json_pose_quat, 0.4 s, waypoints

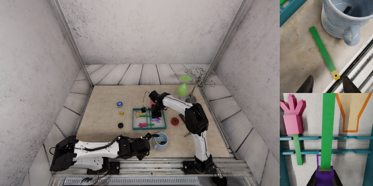R 351 -35 59, 2 20 -98, 100 2 3, 23. L 95 52 79, 32 -39 -86, -73 -69 4, 43. Camera -144 76 886, 67 0 -74, 0 -100 0
{"right": {"position": [0.351, -0.035, 0.059], "rotation": [0.061, -0.695, -0.713, -0.078], "gripper": 0.023}, "left": {"position": [0.095, 0.052, 0.079], "rotation": [0.120, 0.889, -0.377, 0.232], "gripper": 0.043}}

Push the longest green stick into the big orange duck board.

{"right": {"position": [0.347, -0.036, 0.055], "rotation": [0.071, -0.696, -0.712, -0.068], "gripper": 0.000}, "left": {"position": [0.091, 0.049, 0.068], "rotation": [0.066, 0.931, -0.222, 0.281], "gripper": 0.044}}
